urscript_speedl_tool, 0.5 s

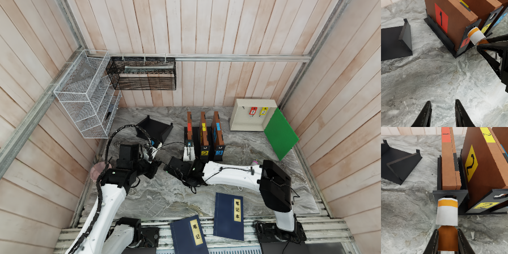R 6 745 405, 1 61 79, 100 -2 0, 23. L -136 695 362, 40 70 59, 84 -2 -54, 29. Camera 878, 1 78 62, 100 -1 0

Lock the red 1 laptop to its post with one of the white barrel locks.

speedl(in_tool([0.013, 0.010, 0.012, 0.15, -0.03, -0.11]), a=5) # right
rq_move(255) # right
speedl(in_tool([0.000, 0.000, 0.000, 0.00, 0.00, 0.00]), a=5) # left
rq_move(179) # left
